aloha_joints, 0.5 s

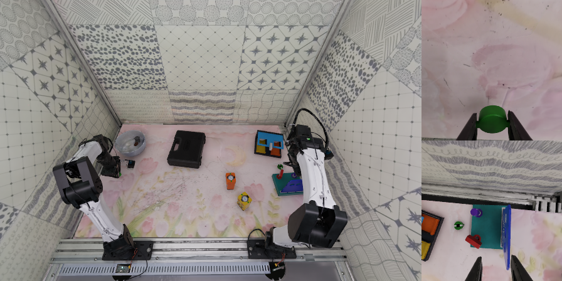R joints -13 83 84 -77 26 68, 264 -442 218, 9 -48 -87, -99 -11 -5, 33. L joints 23 114 86 -62 -1 106, 342 450 47, -2 0 -100, -99 -11 2, 35. Camera -106 -40 878, 63 -1 -78, -1 -100 1
[0.394, 1.997, 1.509, -1.088, -0.021, 1.859, 0.38, -0.225, 1.454, 1.461, -1.336, 0.459, 1.187, 0.35]

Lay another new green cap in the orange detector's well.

[0.394, 1.997, 1.509, -1.088, -0.021, 1.859, 0.26, -0.291, 1.706, 1.580, -1.296, 0.247, 0.883, 0.46]
